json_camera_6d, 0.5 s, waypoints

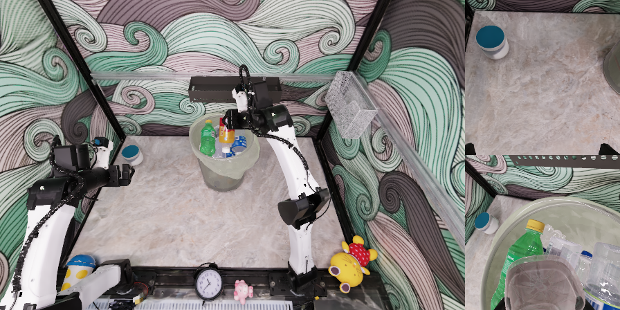R -8 -125 759, -54 -8 84, 84 -9 54, 48. L -383 53 699, 4 -11 99, 100 1 -4, 94. Camera 879, 0 -64 -76
{"right": {"position": [-0.008, -0.125, 0.759], "rotation": [-0.033, -0.992, -0.122, 0.839, -0.094, 0.536], "gripper": 0.048}, "left": {"position": [-0.383, 0.053, 0.699], "rotation": [0.002, -0.994, -0.113, 0.999, 0.007, -0.043], "gripper": 0.094}}

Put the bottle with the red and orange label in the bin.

{"right": {"position": [-0.004, -0.122, 0.779], "rotation": [-0.019, -0.997, -0.081, 0.848, -0.059, 0.526], "gripper": 0.041}, "left": {"position": [-0.384, 0.052, 0.699], "rotation": [-0.002, -0.994, -0.113, 0.999, 0.003, -0.045], "gripper": 0.094}}
